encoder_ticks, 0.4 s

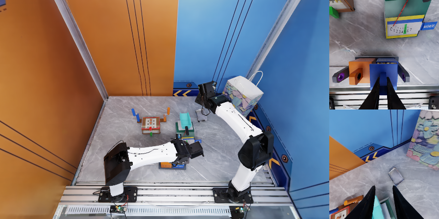R joints 22 104 98 -39 23 39, 483 -180 262, 76 -12 -64, -34 -91 -23, 36. L joints -70 102 81 -60 -18 -67, 170 -15 117, 34 -1 -94, -2 -100 0, 12. Camera -124 54 879, 64 1 -76, 1 -100 0
2304,3230,3162,1606,2313,2490,36,1247,3214,2967,1361,1843,1281,12

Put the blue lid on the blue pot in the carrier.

2304,3230,3162,1606,2313,2490,36,1243,3227,2970,1367,1845,1278,0
